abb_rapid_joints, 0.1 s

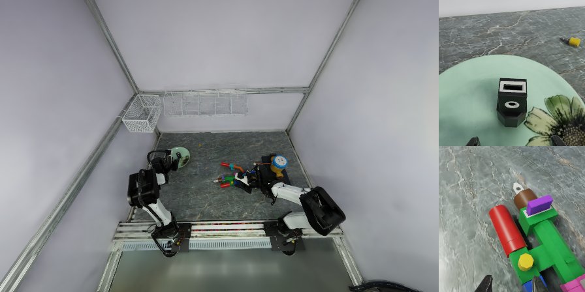R joints 26 80 26 10 -39 -32, 237 -68 70, 23 82 -53, 96 -26 1, 29. L joints 17 103 37 39 27 13, 434 358 67, 88 -20 -42, -21 -98 2, 48. Camera -108 38 889, 62 0 -78, -2 -100 -1
T_ROB_R: MoveAbsJ [26.0,80.2,26.2,10.4,-39.5,-31.6], vmax, fine, tool0;
T_ROB_R: g_MoveTo 29.0;
T_ROB_L: MoveAbsJ [17.3,102.9,36.9,38.5,26.6,12.9], vmax, fine, tool0;
T_ROB_L: g_MoveTo 47.7;

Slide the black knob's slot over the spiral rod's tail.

T_ROB_R: MoveAbsJ [25.9,80.0,25.9,11.1,-39.8,-31.9], vmax, fine, tool0;
T_ROB_R: g_MoveTo 30.4;
T_ROB_L: MoveAbsJ [17.6,103.4,38.5,41.7,29.4,13.8], vmax, fine, tool0;
